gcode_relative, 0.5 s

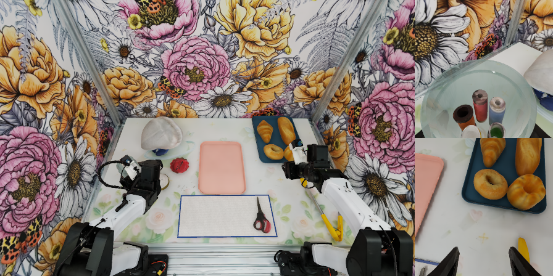R 339 -295 140, 66 11 -75, 17 -99 0, 59. L 319 372 143, 64 67 -37, 73 -68 4, 79. Camera -131 53 886, 65 0 -76, 0 -100 -1

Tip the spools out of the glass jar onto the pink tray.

T1 G91 G1 X0.0 Y0.0 Z0.0 A0.0 B0.0 C0.0 S59.6
T2 G91 G1 X7.7 Y-54.2 Z3.1 A-6.7 B3.0 C-5.2 S68.8
